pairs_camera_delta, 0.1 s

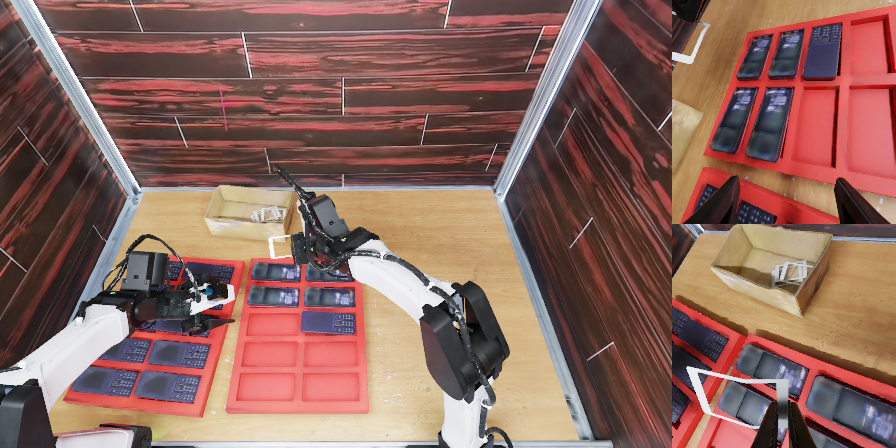R -79 49 878, -45 3 89, 88 -13 45, 6. L -238 176 834, 71 14 69, 17 91 -37, 65. Camera 879, -1 -63 -77

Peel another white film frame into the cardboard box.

R: position x=-41 y=-93 z=+25 rotation rx=+21.1 ry=-4.4 rz=-2.3 grip=-6 | L: position x=+0 y=+0 z=+0 rotation rx=-0.1 ry=+0.0 rz=+0.1 grip=-1
